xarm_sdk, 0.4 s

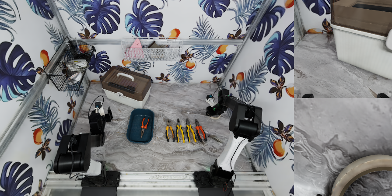R 419 -400 19, 26 7 -96, 22 -98 -1, 34. L 379 338 134, 97 9 -23, 10 -100 0, 63. Camera -134 61 882, 63 0 -78, 0 -100 1
right.set_servo_cartesian([419.5, -399.6, 18.6, -179.3, -15.7, 12.5])
right.set_gripper_position(304)
left.set_servo_cartesian([378.7, 338.0, 133.7, 179.2, -76.6, 6.3])
left.set_gripper_position(575)

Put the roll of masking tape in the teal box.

right.set_servo_cartesian([419.4, -399.6, 21.4, -179.3, -15.7, 12.5])
right.set_gripper_position(0)
left.set_servo_cartesian([378.6, 337.9, 133.5, 179.0, -76.5, 6.5])
left.set_gripper_position(581)
